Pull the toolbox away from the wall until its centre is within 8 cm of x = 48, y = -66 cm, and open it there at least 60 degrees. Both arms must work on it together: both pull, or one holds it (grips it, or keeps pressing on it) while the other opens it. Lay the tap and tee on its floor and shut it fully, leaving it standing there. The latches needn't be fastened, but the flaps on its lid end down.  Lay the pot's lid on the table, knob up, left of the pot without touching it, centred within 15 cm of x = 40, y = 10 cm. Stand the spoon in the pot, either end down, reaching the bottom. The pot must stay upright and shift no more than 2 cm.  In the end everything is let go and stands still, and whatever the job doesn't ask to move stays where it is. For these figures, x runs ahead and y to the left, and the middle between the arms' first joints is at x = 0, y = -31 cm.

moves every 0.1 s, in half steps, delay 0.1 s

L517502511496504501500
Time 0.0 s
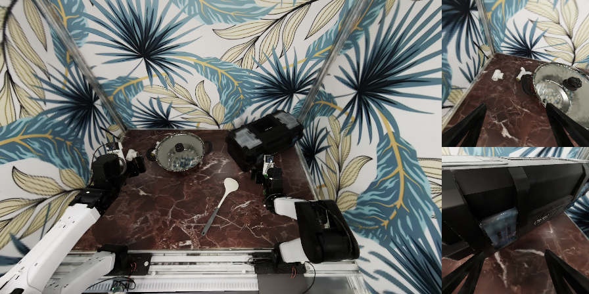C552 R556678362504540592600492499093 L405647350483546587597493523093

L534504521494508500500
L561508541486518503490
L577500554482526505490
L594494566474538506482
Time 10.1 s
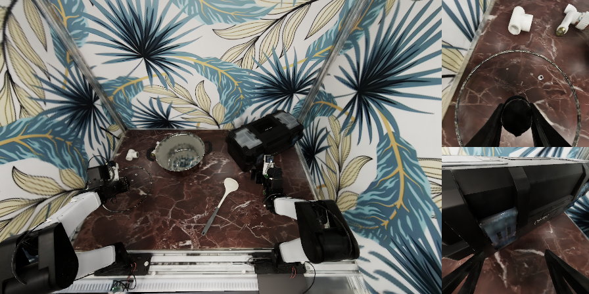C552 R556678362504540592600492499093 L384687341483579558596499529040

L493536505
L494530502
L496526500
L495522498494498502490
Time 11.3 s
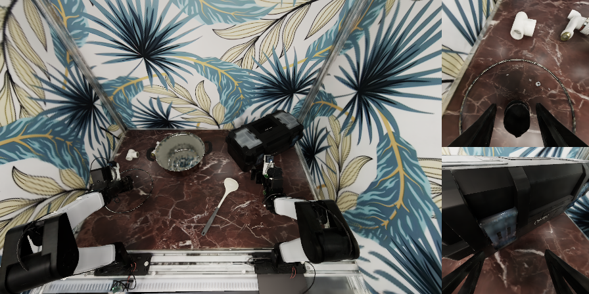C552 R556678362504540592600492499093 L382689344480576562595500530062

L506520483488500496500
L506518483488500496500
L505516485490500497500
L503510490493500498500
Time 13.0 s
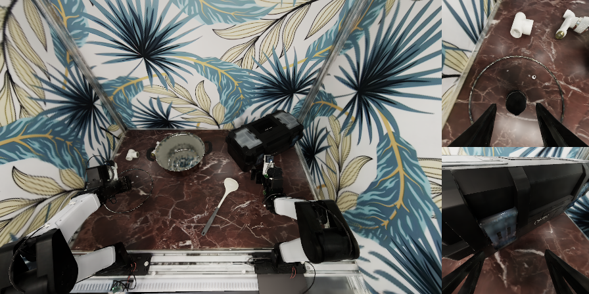C552 R556678362504540592600492499093 L385682340482579559596500529062

L599488468501516497500
L628506465504520499500
L638526457503520497500
L640536457503520497495
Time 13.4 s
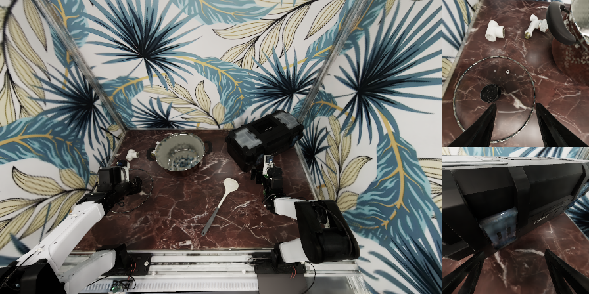C552 R556678362504540592600492499093 L407679336493576564599499511062

L634532463507518497495
L630522471512518498495
L631514477518518497500
L632506481520518496500
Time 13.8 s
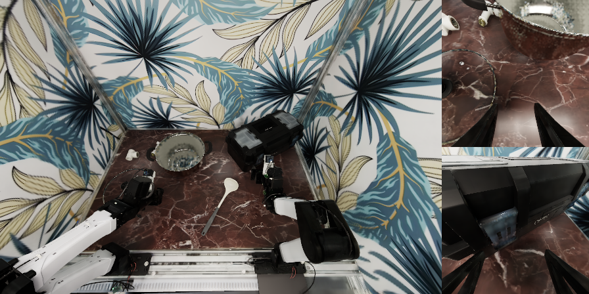C552 R556678362504540592600492499093 L433684329507576565600499490056

L634504480519520495500
L635494482519520495500
L638480485521520492500
L646464490524520489500
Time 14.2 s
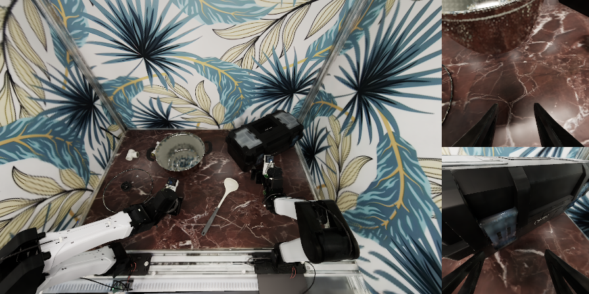C552 R556678362504540592600492499093 L453687323517574565596502473056

L650458489523520487500
L648462488519518488500
L642468486517518489500
L625482490513514490500
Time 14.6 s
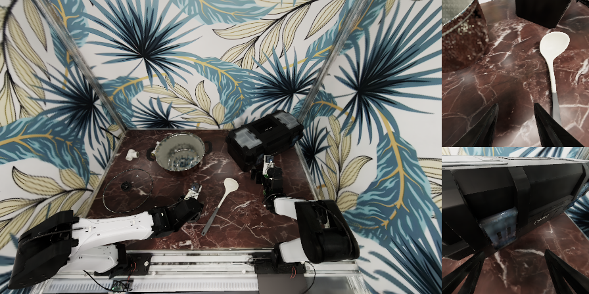C552 R556678362504540592600492499093 L482683318531568567590502456056

L609494492512510493500
L581514503510506494500
L560526511509504495500
L533530517509500495500
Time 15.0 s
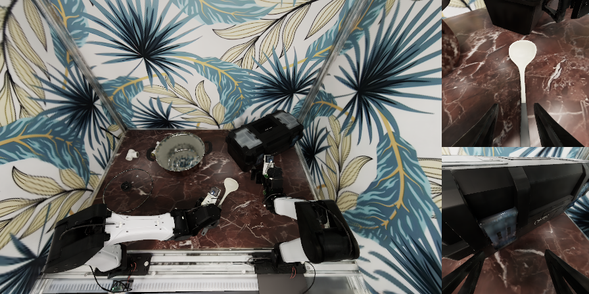C552 R556678362504540592600492499093 L497686316536565566587502450056

L521524520507500495500
L515506516508500493500
L510496513506500493500
L505492509506500493500
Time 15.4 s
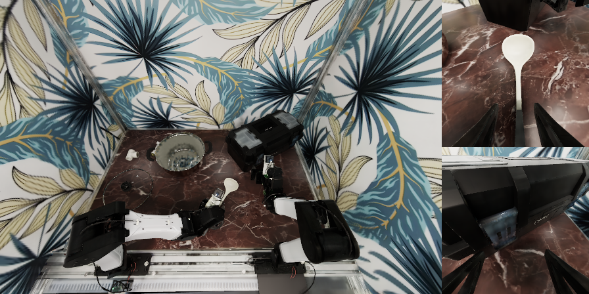C552 R556678362504540592600492499093 L500690317538564567586501450056

L501496508
L498498507
L496500506
L493504505
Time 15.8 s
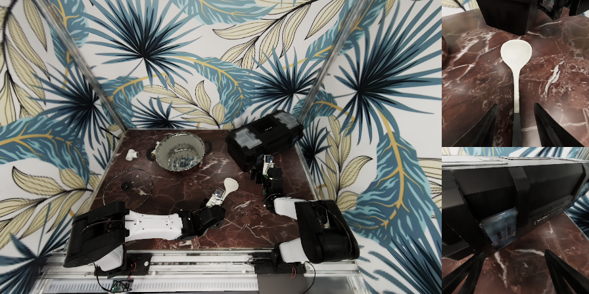C552 R556678362504540592600492499093 L501688318540562567586500449056

L493506503
L493506503
L494504502
L496504501
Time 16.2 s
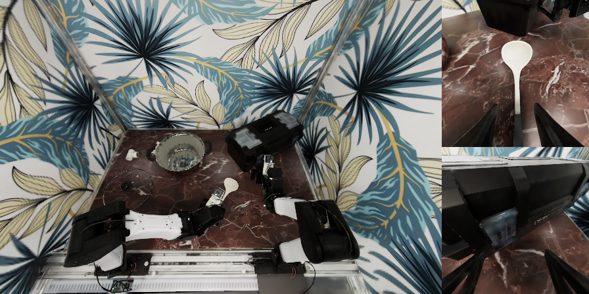C552 R556678362504540592600492499093 L500689318539562568586500450056

L497504499
hold
hold
L508518503
L514536508
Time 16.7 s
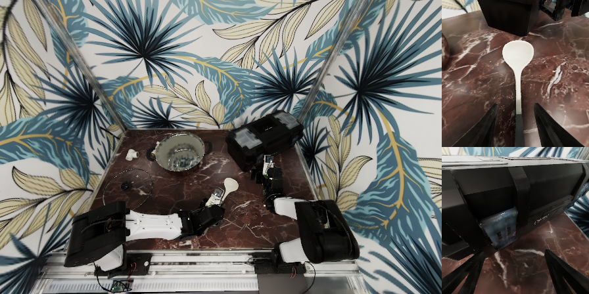C552 R556678362504540592600492499093 L500689318539562568587501450056

L517548511
L518546514
L521526515
L522512513502502493500
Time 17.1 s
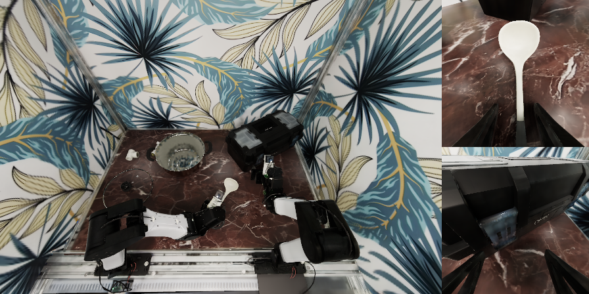C552 R556678362504540592600492499093 L500698320536564568587503450056

L518502508
L512502504
L511502500
L508502499
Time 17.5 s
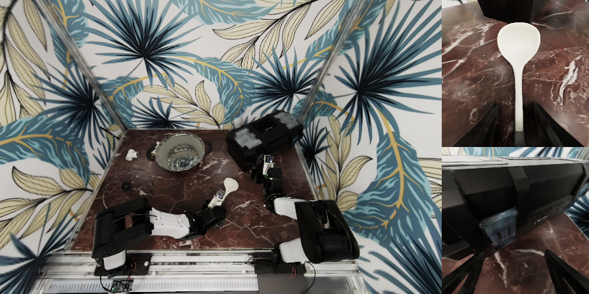C552 R556678362504540592600492499093 L502699321538561569587502451056

L508502499
L508502499
L508502499498502501460
L507502497498502501460
L501502497498500501464
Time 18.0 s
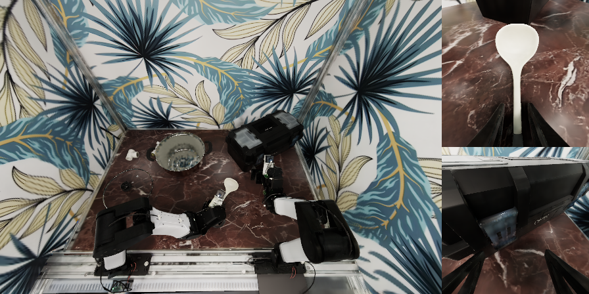C552 R556678362504540592600492499093 L503699321539562569587501450017

L499502498498500501484
L499502498498500501490
L499502498498500501491
L499502496498500501491
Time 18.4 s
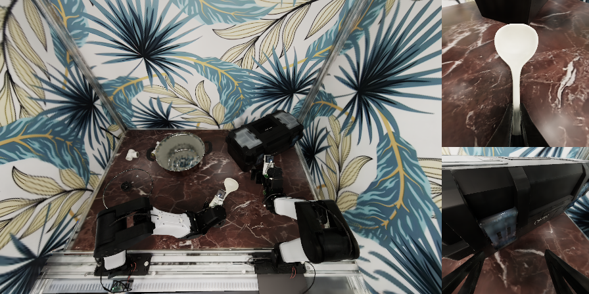C552 R556678362504540592600492499093 L503699321539562569587501450011

L499492496
L497482497
L496460495
L495440491
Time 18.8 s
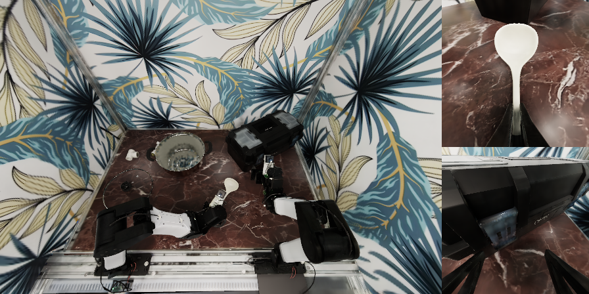C552 R556678362504540592600492499093 L503699321538563568586502450011

L495420493
L501402497502498495491
L507416502505498490491
L507438502505498490491
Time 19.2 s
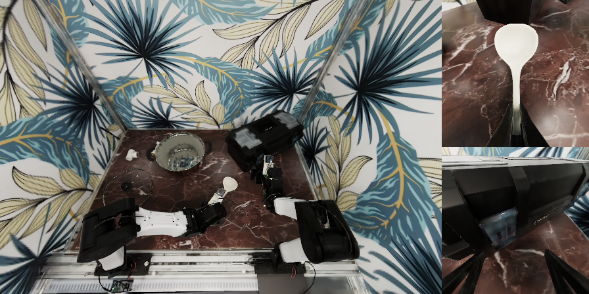C552 R556678362504540592600492499093 L501692320536565567586504449011

L504464500503498492491
L506472500503498492491
L510468503505498490491
L512466504506498487491
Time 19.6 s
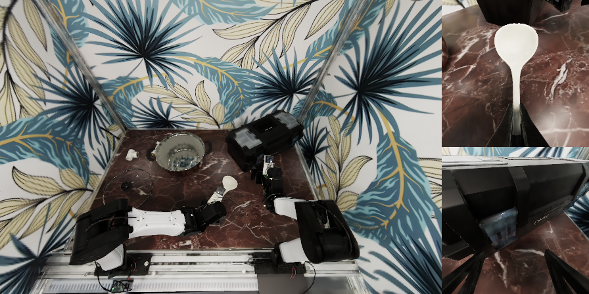C552 R556678362504540592600492499093 L500690320535566566586505449011

L512466504506498487491
L512468504506498489491
L510478505505498492491
L507488506504498494491
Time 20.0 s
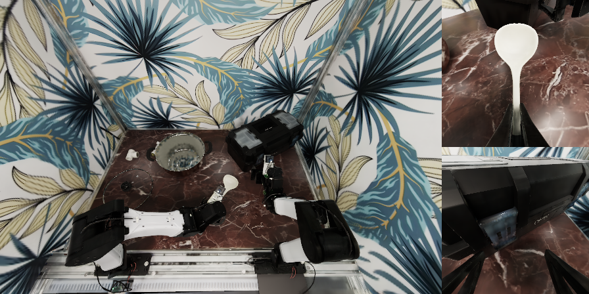C552 R556678362504540592600492499093 L501687320538564567586502449011

L502492506
L502496506
L500498504
hold
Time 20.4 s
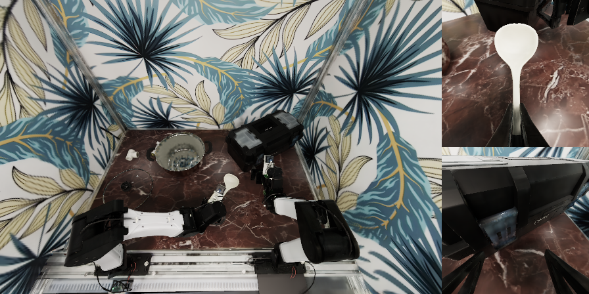C552 R556678362504540592600492499093 L502686320539562568586501450011

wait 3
L487486510
L472470517499500503491
L448448533495502504491
L427438543490504508491
